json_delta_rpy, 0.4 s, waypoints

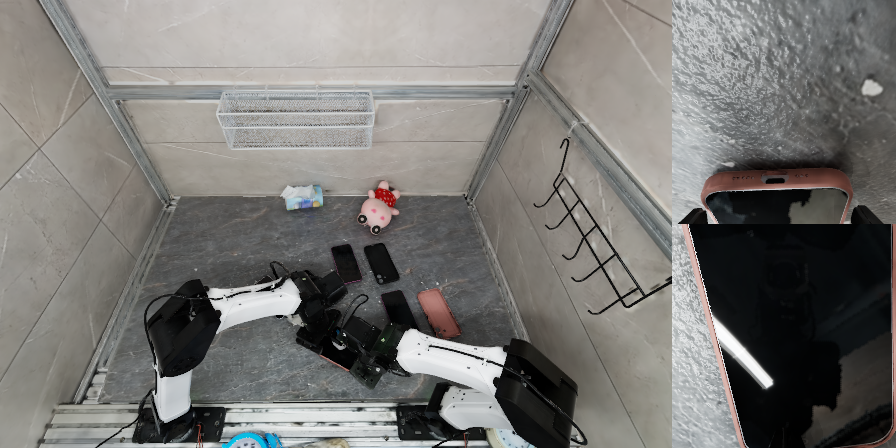R 117 -136 25, 10 13 -99, 79 -61 0, 0. L 191 -31 31, -12 -20 -97, 86 -51 -1, 72. Camera -117 -57 888, 64 -1 -77, -1 -100 0

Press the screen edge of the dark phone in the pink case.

{"right": {"position": {"x": -12.5, "y": -22.5, "z": -12.7}, "rotation": {"roll": -5.5, "pitch": 2.7, "yaw": -0.6}}, "left": {"position": {"x": -0.4, "y": -1.8, "z": 0.0}, "grip": 0.78}}
